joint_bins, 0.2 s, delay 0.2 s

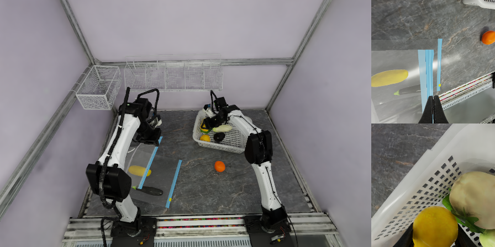R joints 17 142 130 -54 -25 -4, 527 -65 89, 24 52 -82, 49 -80 -36, 50. L joints -10 99 105 -92 16 4, 303 205 238, 2 -29 -96, -26 -93 27, 3. Camera -116 78 886, 64 -2 -77, -2 -100 0

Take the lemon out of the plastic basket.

128 127 127 128 128 128 122 128 128 128 128 128 128 0
